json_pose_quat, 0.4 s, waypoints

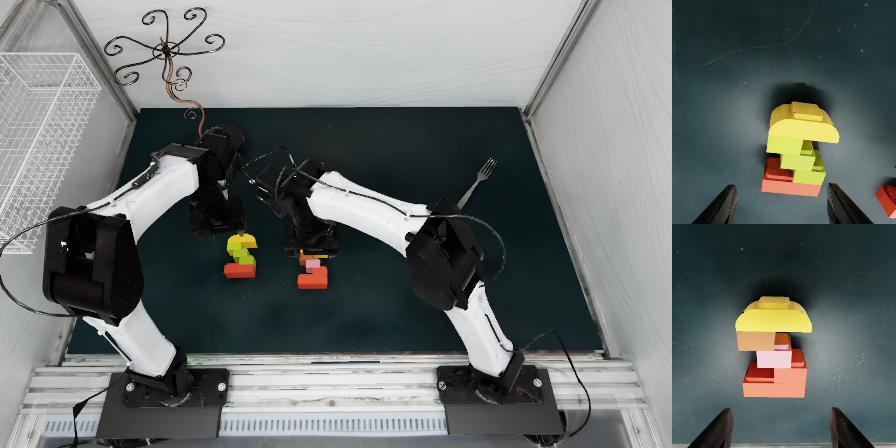R 254 37 100, 0 0 -100, 0 -100 0, 60. L 308 231 92, -1 -1 -100, 16 -99 0, 61. Camera -115 -15 861, 50 1 -87, -1 -100 -1
{"right": {"position": [0.254, 0.037, 0.100], "rotation": [0.002, 1.000, 0.002, 0.000], "gripper": 0.060}, "left": {"position": [0.308, 0.231, 0.092], "rotation": [0.002, 0.997, 0.079, -0.005], "gripper": 0.061}}

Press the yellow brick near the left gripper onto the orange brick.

{"right": {"position": [0.254, 0.037, 0.096], "rotation": [0.005, 1.000, 0.001, -0.001], "gripper": 0.062}}
